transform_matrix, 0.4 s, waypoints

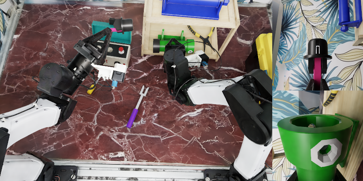R 449 -107 103, 95 -2 -31, -31 -3 -95, 40. L 349 102 299, 75 -59 29, 34 -4 -94, 10. Camera -49 19 822, 41 0 -91, 2 -100 1
right matrix: -0.008 -0.314 0.949 0.449 -0.999 -0.030 -0.018 -0.107 0.035 -0.949 -0.314 0.103; gripper: 0.040
left matrix: -0.568 0.339 0.749 0.349 -0.804 -0.035 -0.594 0.102 -0.175 -0.940 0.293 0.299; gripper: 0.010

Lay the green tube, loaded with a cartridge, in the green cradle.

right matrix: -0.007 -0.296 0.955 0.419 -1.000 -0.010 -0.011 -0.118 0.013 -0.955 -0.296 0.161; gripper: 0.000
left matrix: -0.568 0.340 0.749 0.349 -0.804 -0.035 -0.594 0.102 -0.175 -0.940 0.293 0.299; gripper: 0.000
